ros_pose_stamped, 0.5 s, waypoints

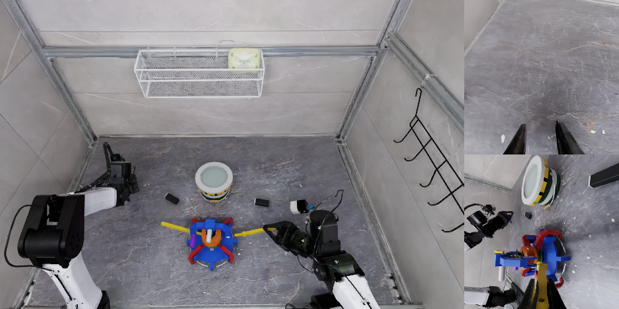R 218 -168 146, 55 70 -46, -1 -55 -84, 11. L 461 351 50, 66 32 -68, 36 -93 -9, 29. Camera -120 -51 885, 65 -1 -76, -2 -100 0
right_pose: {position: {x: 0.2180, y: -0.1679, z: 0.1462}, orientation: {x: -0.843, y: 0.143, z: -0.248, w: 0.455}}
right_gripper: {position: 0.0107}
left_pose: {position: {x: 0.4606, y: 0.3508, z: 0.0496}, orientation: {x: -0.905, y: -0.149, z: -0.383, w: 0.113}}
left_gripper: {position: 0.0289}

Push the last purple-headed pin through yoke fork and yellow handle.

right_pose: {position: {x: 0.2178, y: -0.1680, z: 0.1421}, orientation: {x: -0.845, y: 0.147, z: -0.242, w: 0.453}}
right_gripper: {position: 0.0000}
left_pose: {position: {x: 0.4464, y: 0.4279, z: 0.0373}, orientation: {x: -0.830, y: -0.315, z: -0.418, w: 0.193}}
